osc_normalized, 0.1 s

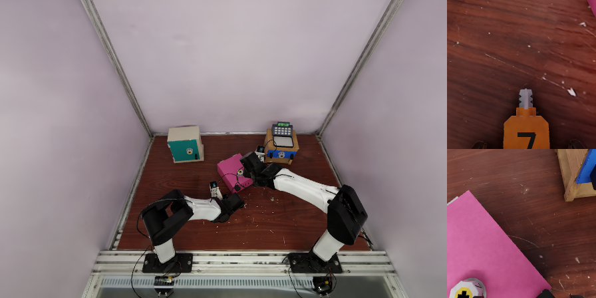R 373 -81 149, 72 -6 -69, -18 -98 -10, 56. L 274 113 13, 68 21 -70, 30 -96 0, 57. Camera -112 59 873, 64 1 -77, 0 -100 -2

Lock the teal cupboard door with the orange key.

[0.000, 0.000, 0.000, 0.000, 0.000, 0.000, -0.17, 0.000, 0.000, 0.000, 0.000, 0.000, 0.000, 0.63]
